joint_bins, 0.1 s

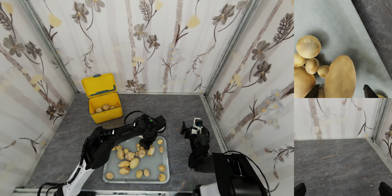R joints -2 87 12 67 4 0, 366 -327 131, 98 -10 -15, -10 -100 1, 95. L joints -52 134 113 -68 2 -111, 278 -62 36, 0 -2 -100, 84 -54 1, 58. Camera -44 -50 803, 68 0 -73, 1 -100 1

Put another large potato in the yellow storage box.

128 128 128 128 128 128 255 128 129 129 127 128 128 158
